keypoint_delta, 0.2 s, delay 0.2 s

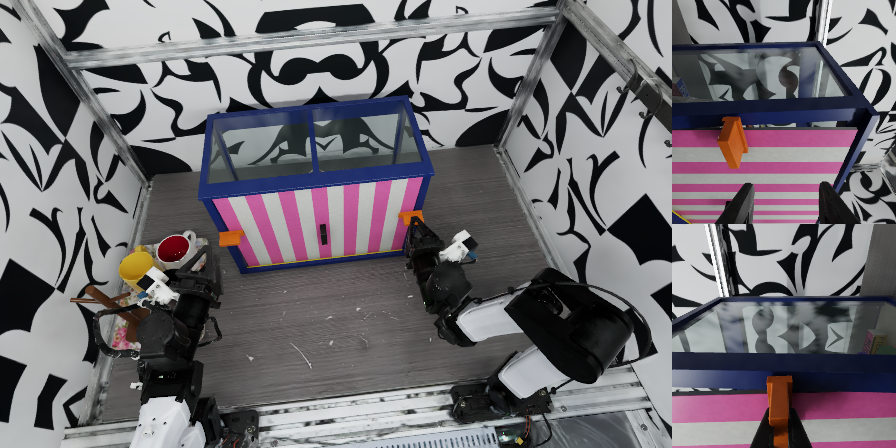R 158 691 462, -14 -6 99, -1 100 6, 10. L -268 642 356, 14 -7 99, 1 -100 -7, 40. Camera 889, -2 83 56, 100 3 0

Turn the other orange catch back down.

R500498500503469499503529503 L500500500500496500500505500
